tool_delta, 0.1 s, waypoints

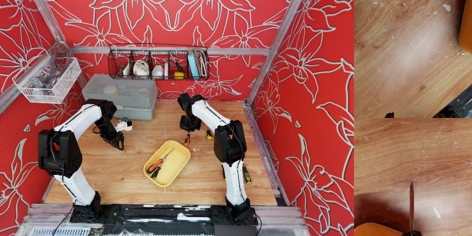R 78 737 553, 1 99 14, 98 2 -21, 3. L -277 715 432, 27 94 -22, 76 -34 -56, 35. Camera 850, 1 75 66, 100 -1 0

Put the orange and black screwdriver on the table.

R517509497503499495497 L500500500500500499499
